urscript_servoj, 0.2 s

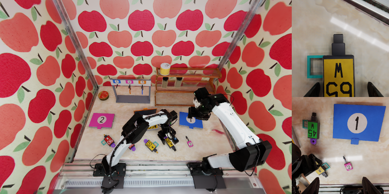R joints 14 80 82 -80 0 21, 259 -236 212, 19 5 -98, -12 -99 -8, 65. L joints -54 132 100 -62 28 97, 181 -87 20, -41 -22 -88, -49 87 1, 70. Camera -131 77 889, 64 0 -77, -1 -100 0
servoj([0.2468, 1.4011, 1.4237, -1.3988, -0.0048, 0.3709]) # right
rq_move(81) # right
servoj([-0.9472, 2.3038, 1.7521, -1.0835, 0.4832, 1.6967]) # left
rq_move(67) # left

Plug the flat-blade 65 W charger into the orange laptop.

rq_move(80) # right
servoj([-0.9488, 2.3061, 1.7406, -1.0550, 0.4845, 1.6762]) # left
